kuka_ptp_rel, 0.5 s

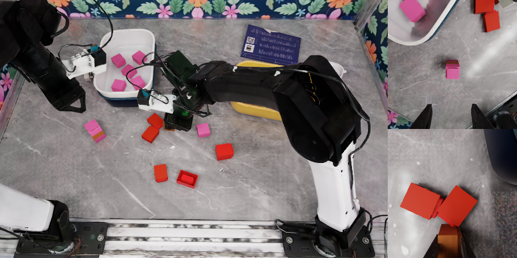R joints 47 121 85 -31 -15 -32, 301 72 26, 6 45 -89, 99 -14 -1, 23. L joints -2 86 80 -79 6 47, 273 276 170, 6 -10 -99, -77 -64 1, 49. Camera -90 -6 701, 48 1 -88, 1 -100 -1

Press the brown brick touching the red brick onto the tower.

R: PTP_REL {A1 0.01, A2 -0.13, A3 -0.36, A4 -0.11, A5 -0.08, A6 -0.06}
R: GRIP(0.0)
L: PTP_REL {A1 -0.08, A2 -0.27, A3 -0.02, A4 0.05, A5 0.02, A6 0.07}
L: GRIP(50.4)
